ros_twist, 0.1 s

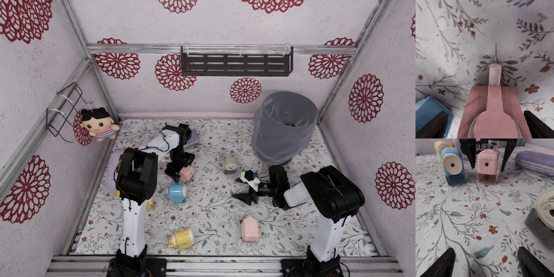R 300 -66 39, 24 91 -35, 97 -26 -2, 74. L 373 176 42, -8 -6 -99, 86 -50 -4, 85. Camera -131 59 879, 65 0 -76, 0 -100 0

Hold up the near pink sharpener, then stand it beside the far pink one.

right_twist: {linear: {x: 0.000, y: 0.000, z: 0.000}, angular: {x: 0.00, y: 0.00, z: 0.00}}
right_gripper: {position: 0.075}
left_twist: {linear: {x: -0.003, y: -0.001, z: 0.001}, angular: {x: 0.00, y: 0.00, z: 0.00}}
left_gripper: {position: 0.086}
